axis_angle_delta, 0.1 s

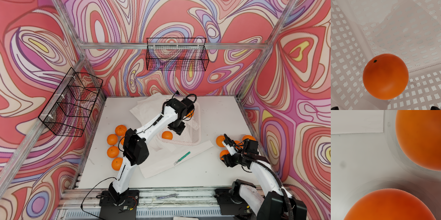R 204 -306 35, 45 24 -86, 41 -91 -4, 63. L 326 25 168, 21 13 -97, -51 -83 -22, 77. Camera -119 65 881, 63 -1 -77, -1 -100 0

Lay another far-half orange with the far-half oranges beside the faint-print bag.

right position: 0.1 0.2 -0.2; rotation: 0.41 -0.87 -0.26 1.5; gripper: 5.6
left position: -0.3 -0.2 -0.4; rotation: -0.29 0.96 0.00 1.5; gripper: 7.8
